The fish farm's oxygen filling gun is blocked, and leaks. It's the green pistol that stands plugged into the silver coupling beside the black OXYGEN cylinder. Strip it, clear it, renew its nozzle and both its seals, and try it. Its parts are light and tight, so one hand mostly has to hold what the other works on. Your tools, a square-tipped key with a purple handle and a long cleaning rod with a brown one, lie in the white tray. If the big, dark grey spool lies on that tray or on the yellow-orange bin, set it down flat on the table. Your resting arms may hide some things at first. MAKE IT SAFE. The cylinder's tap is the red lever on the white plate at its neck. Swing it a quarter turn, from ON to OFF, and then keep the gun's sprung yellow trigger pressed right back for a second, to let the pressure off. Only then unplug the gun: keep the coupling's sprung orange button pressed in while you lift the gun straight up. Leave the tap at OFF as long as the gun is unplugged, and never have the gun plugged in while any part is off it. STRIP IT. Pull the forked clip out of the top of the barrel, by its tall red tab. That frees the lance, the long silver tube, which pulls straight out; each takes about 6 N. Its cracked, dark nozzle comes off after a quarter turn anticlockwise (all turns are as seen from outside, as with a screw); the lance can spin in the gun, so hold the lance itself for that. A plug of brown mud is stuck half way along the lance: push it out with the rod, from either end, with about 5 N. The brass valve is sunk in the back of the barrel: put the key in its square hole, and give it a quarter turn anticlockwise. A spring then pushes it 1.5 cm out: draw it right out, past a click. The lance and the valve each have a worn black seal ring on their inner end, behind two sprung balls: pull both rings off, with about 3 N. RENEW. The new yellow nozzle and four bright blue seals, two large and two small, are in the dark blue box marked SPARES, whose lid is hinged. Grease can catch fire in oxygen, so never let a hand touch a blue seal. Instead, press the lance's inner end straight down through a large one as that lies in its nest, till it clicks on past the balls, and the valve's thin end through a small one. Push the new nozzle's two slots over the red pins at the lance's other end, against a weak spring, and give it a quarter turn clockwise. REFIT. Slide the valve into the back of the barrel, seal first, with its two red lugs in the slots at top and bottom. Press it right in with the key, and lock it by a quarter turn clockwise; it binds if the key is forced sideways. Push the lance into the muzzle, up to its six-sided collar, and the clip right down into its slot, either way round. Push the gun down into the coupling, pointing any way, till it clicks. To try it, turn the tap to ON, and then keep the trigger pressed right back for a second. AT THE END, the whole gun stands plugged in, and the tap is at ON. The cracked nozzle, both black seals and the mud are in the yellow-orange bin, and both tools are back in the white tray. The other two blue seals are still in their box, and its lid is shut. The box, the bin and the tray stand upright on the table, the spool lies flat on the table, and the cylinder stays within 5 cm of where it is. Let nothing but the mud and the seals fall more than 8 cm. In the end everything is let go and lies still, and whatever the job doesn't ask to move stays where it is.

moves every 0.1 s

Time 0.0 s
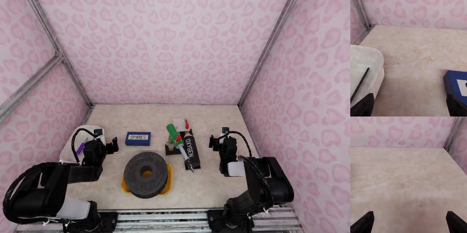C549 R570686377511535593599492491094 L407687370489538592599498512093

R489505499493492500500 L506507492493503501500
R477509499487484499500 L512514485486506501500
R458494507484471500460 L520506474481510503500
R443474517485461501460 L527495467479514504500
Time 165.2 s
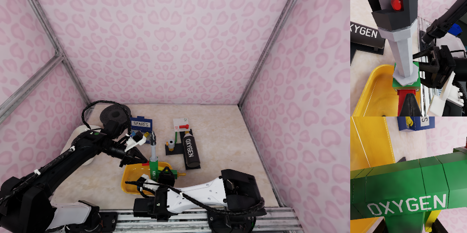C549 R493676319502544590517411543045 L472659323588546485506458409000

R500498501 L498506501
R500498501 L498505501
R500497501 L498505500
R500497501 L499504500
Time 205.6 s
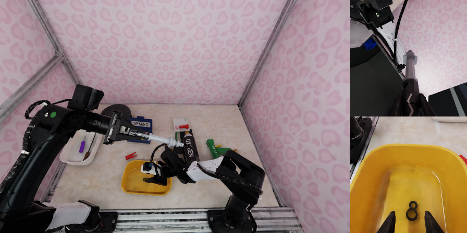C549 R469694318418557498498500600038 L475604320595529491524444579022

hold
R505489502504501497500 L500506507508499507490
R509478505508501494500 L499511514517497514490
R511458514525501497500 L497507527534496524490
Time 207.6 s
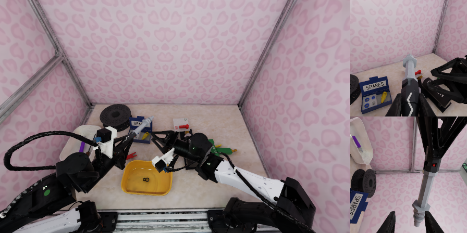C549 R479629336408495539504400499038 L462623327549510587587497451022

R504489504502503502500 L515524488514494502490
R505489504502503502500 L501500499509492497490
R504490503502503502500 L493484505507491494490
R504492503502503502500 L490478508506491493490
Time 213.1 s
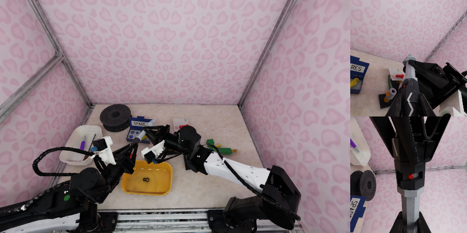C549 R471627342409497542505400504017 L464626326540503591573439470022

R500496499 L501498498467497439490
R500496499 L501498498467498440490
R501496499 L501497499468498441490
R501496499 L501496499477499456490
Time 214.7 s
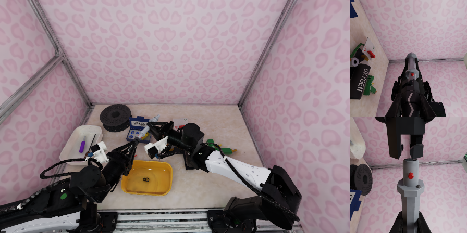C549 R474625347411494546508400502017 L465625325541507591509400503022

R505502507499503499490
R504502505 L500498500
R504503505 L500498500
R504502505 L500498500
R504503505 L500498500
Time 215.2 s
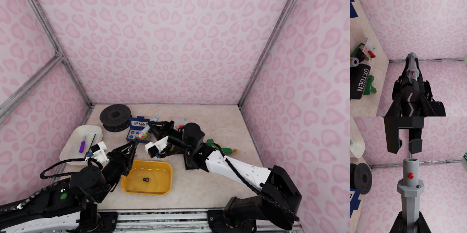C549 R475625348412494547508400502017 L465625325541507591509400503022

R503503503
R502502502
R501502501
R501502501
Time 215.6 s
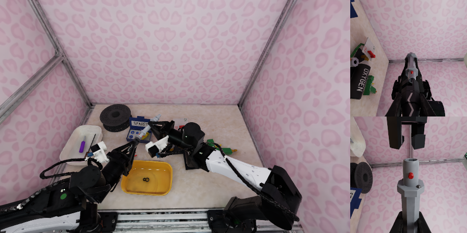C549 R475626348412495547507400503017 L465625325541507591509400503022

hold
hold
R501499501
R501498501
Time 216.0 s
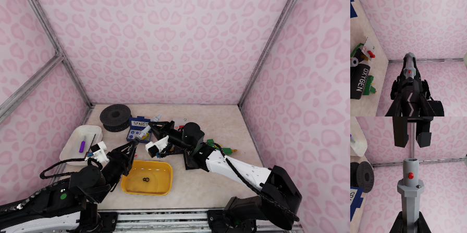C549 R475626349412496547506400503017 L465625325541507591509400503022

R501498500
R501498500
hold
hold
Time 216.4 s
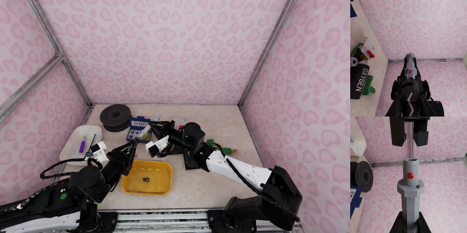C549 R475626349412495548507400503017 L465624325541506591508400503022

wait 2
R509492496490495504490 L497508494497500503490
R519484492480489508490 L494516487494501506490
R518482495485492508490 L494539486484504512490
R509485495494495506490 L493560489476506517490
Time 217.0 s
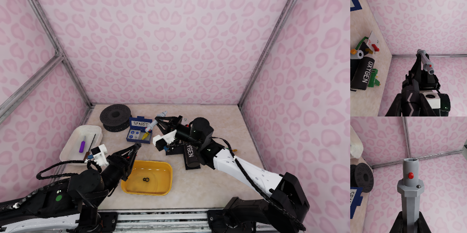C549 R483619350412493547514402512017 L466628321546514588512401509022

R497499494497496502490 L492583490467508523490
R493509496497496499490 L493599487460512527490
R494510497497496499490 L494605486457514530490
R494510497497496499490 L494602484457515529490
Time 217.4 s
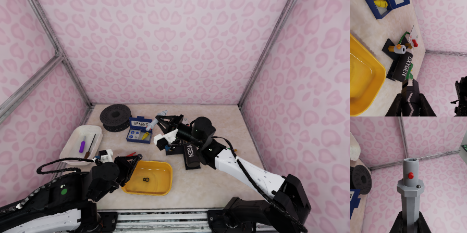C549 R483618350412492547515402513017 L464652321543553573535415540022

R494510497497497499490 L495596483458515527490
R494510498497497499490 L496592483459515525490
R494510498498497499490 L495591487460514524490
R495509499498498499490 L494590489462513523490
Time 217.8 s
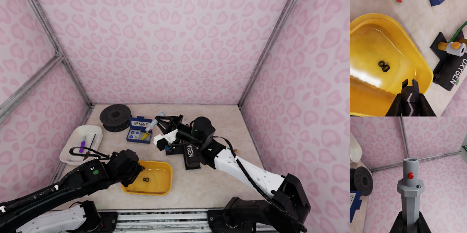C549 R482619349411493545515402514017 L463680321529586541558450564022

R496507499 L491578489467510521490
R498504499 L490564489472507517490
R499503499 L491536492483504511490
R500503500 L491517495491501507490
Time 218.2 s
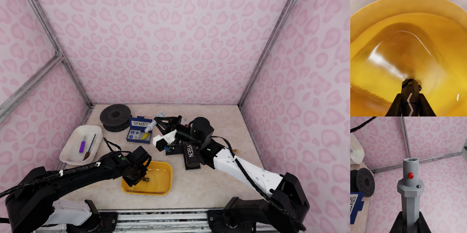C549 R481620349411494544514402515017 L462699320515598515568479570022

R500503500 L492505494496500504490
R500503500 L490503493497499503490
R500502500 L489505492496499504520
L488505492496499504520
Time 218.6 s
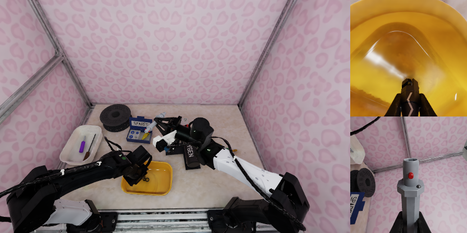C549 R481620349410494544514402515017 L462699321516598515568478570032

L488505491496499504517
L488505491496499504500
L488505491496499504500
L489505492496499504500
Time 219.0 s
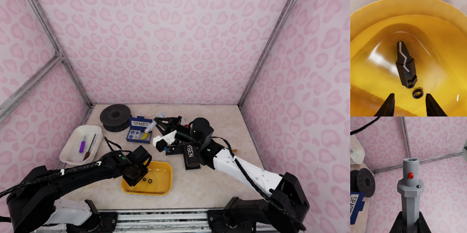C549 R481620349410494544514402515017 L461699320514598514568480571040

L491504493497500503500
L494503494498500502500
L496503496
L498501498
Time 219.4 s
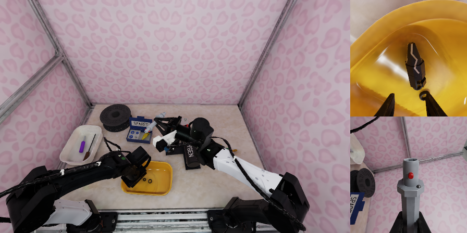C549 R481620349410494544514402515017 L459700318512599512568483571040

hold
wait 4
L496487496497504502500
L490474492494508504500
L485464506495513504500
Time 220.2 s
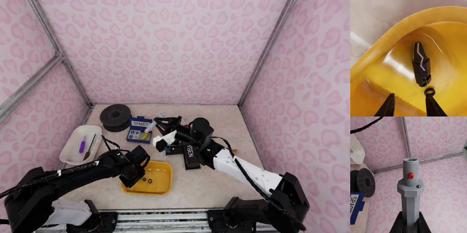C549 R481620349410494544514402515017 L457697317510599508571487569040

L483461522497518502500
L471463537498522501500
L462465543498526501500
L453469546499528501500
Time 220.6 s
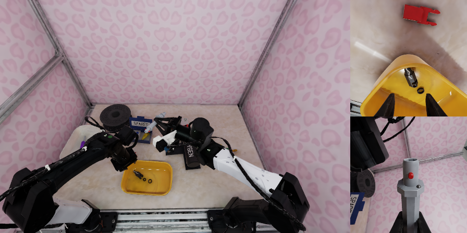C549 R481620349410494544514402515017 L446684332511599508579486560040

L449473546501531500500
L443480541503532500500
L439486539504533499500
L434493535507533500500
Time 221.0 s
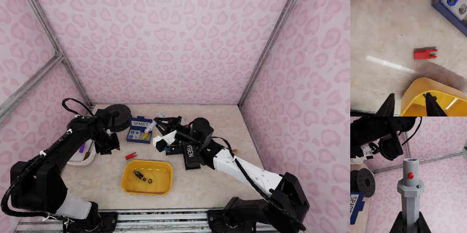C549 R481620349410494544514402515017 L424677346513599508590484541040

L431497535509533500500
L427502529512532501500
L424506527513531502500
L424512517513530503500
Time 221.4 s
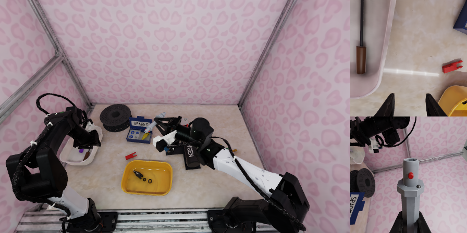C549 R481620349410494544514402515017 L398679351515598512596482520040

L425516512513528503500
L442515505509520502500
L457511502506512501500
L479504506505508501500
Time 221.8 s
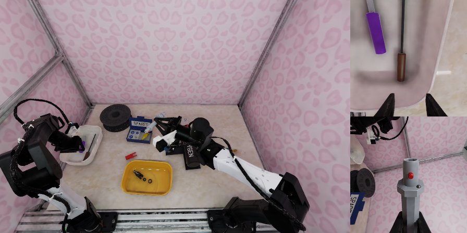C549 R481620349410494544514402515017 L378685348516598514598483507040

L492499510505506501500
L497498513505504500500
L498498513504503500500
L499498512504502500500
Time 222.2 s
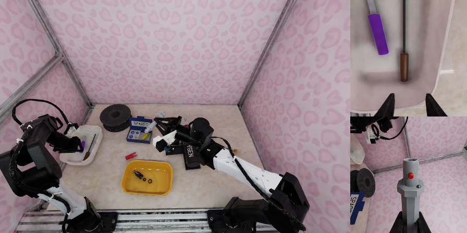C549 R481620349410494544514402515017 L377685348516598515599483503040

L499498512504501500500
L499499510503501500500
L499500508
L500500505
